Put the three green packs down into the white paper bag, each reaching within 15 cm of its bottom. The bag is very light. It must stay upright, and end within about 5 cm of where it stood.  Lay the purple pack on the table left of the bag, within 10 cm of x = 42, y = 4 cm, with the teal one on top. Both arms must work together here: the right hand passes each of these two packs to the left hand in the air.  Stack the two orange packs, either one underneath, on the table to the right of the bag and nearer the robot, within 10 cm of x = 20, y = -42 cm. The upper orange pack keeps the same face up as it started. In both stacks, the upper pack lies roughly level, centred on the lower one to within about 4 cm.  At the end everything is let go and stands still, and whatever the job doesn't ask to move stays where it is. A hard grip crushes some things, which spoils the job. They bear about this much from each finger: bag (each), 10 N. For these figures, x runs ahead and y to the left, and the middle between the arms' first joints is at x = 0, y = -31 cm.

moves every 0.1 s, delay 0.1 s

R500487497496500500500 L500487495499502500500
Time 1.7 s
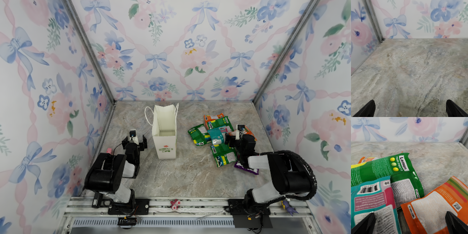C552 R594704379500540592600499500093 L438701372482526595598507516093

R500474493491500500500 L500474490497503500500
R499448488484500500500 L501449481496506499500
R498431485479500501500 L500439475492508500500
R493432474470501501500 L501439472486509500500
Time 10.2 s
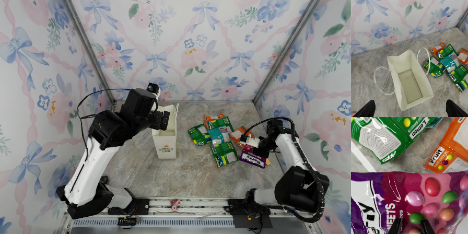C552 R611695341494599514550491586024 L482615348525560576595500468093

R499493498
R501493503
R501493504503499499500
R502493505503499499500
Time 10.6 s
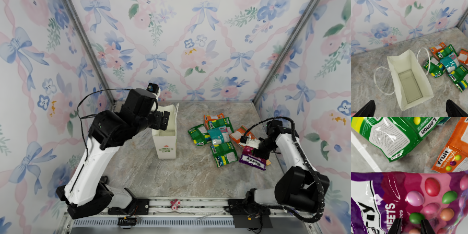C552 R610694339493599510550495587024 L482615348525560576595500468093

R502494505503499499500
R501495504
R500497502
hold
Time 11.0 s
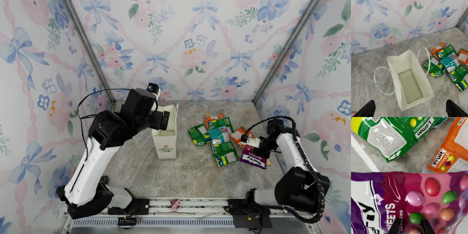C552 R611693340494599512549492587024 L482615348525560576595500468093

hold
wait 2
R491489504504503501500 L500490500505500498494
R482478508508506502500 L500480500510501496494
R466458514514511505500 L499462499519502493484
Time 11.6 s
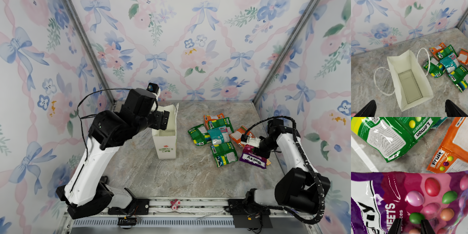C552 R609690341494599516549489586024 L482614348527558577595500468088

R454444519519515509500 L497448498527502491487
R447436521521519514500 L496444498529501491481
R445434522520520518500 L497445501529501492487
R446433521518521523500 L500456505523500494493
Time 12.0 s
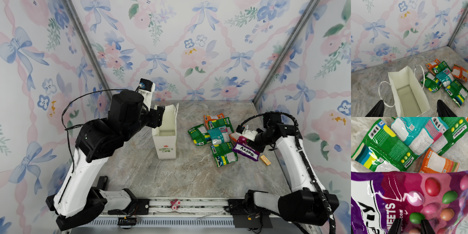C552 R593670346489592538558474578024 L481599346534534588593498465064

R448432522518520526500 L502467506518500496500
R450429520517518530500 L503480505511500498500
R451424519516516532500 L502489503507500499500
R450418521515513535500 L500495501504499500500
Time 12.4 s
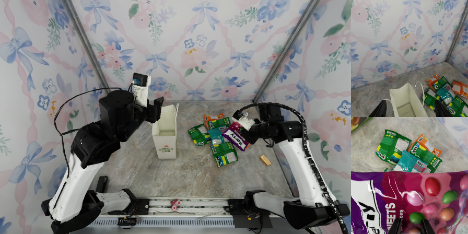C552 R579652350478582553571476566024 L481592347535522591593499464064

R449416522514510537500 L500498501
R448419524511507539500
R446420525509504541500
R444416526508501543500
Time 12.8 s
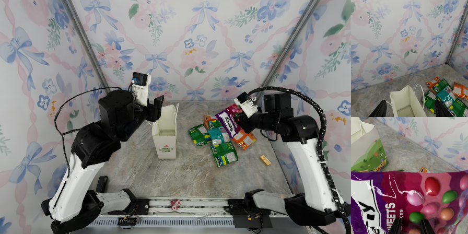C552 R562625353456562566582496558024 L482591348535520592594500465064

R441412525507498544500
R432417525505494546500
R423423525503490548500
R413441525500487548500
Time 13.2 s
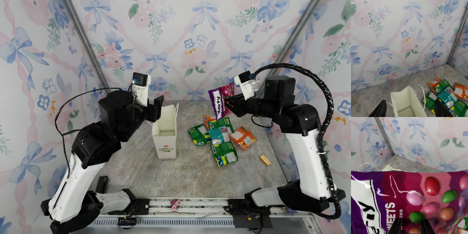C552 R547606357437542565577523560024 L481591348534519592594501465064

R407452526499485548500
R404462525498482547500
R403467525497481546500
R414473523500486537500
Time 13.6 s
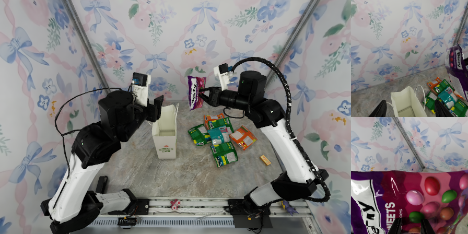C552 R514602364414517548548559565024 L481591348534519592594501465064

R426476517504492528500
R448476509507497520500
R464474507509500516500
R484467507510503514500
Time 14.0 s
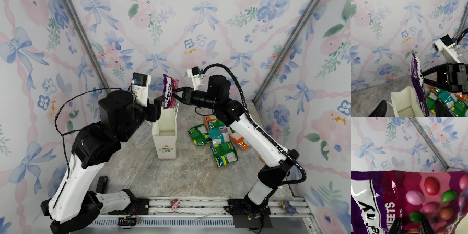C552 R494607367409509540535568564024 L481591348534519592594501465064

R495464507511504513500
R500465506510504512500
R500468505510503511500
R499470504509502511500
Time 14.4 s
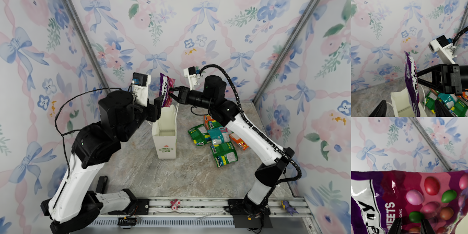C552 R491606368409506541533568565024 L481591348534519592594501465064

R499471504509502510500
R499473503508502510500
R499478503507501508500
R499484502506501506500
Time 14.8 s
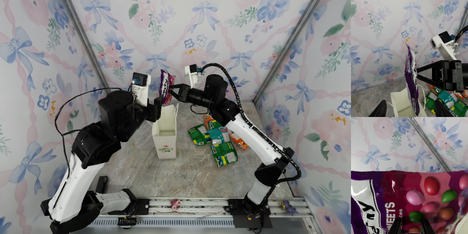C552 R491601369409499542531567567024 L481591348534519592594501465064

R499489501504500504500
R499492500503500503500
R499495499
R500497499
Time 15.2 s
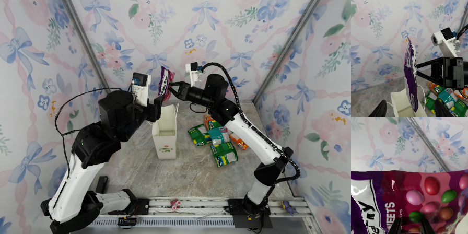C552 R491599369409495542528566569024 L481591348534519592594501465064

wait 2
R500502500
R500502500
R500502500
R500502500
R500502500
R500502500
R500502500
R500502500
R500502500
R500502500
R500502500 L504502511498495504500
L507503522495491508500
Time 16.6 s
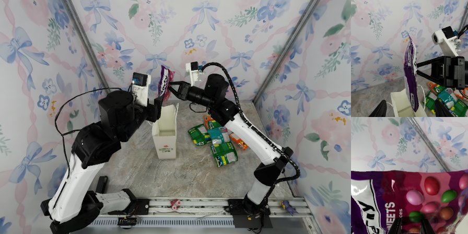C552 R491598369409493542528566570024 L481591348534519592594501465064

R500502500 L508501531494486511500
R500502500 L507504536493482513500
R500502500 L502509528493484512500
L494507518495486510500
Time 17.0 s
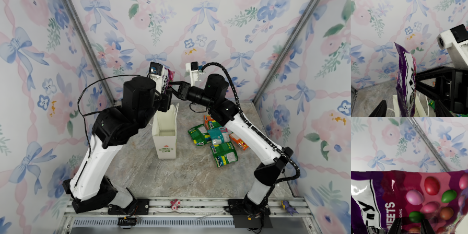C552 R491598369409493542528566570024 L490593360521529593596510475063

L484500505498489506491
L484496499500492503491
L487498498500495502460
L491499499500496501462
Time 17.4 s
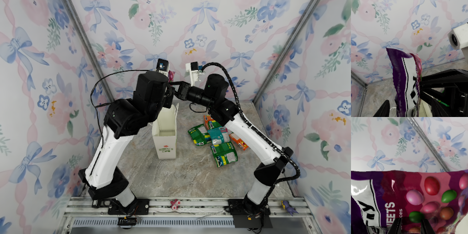C552 R491598369410494542528566570024 L488593362514532594597515481038

L493498499500497500479
L500499498
L501500498
L501500498
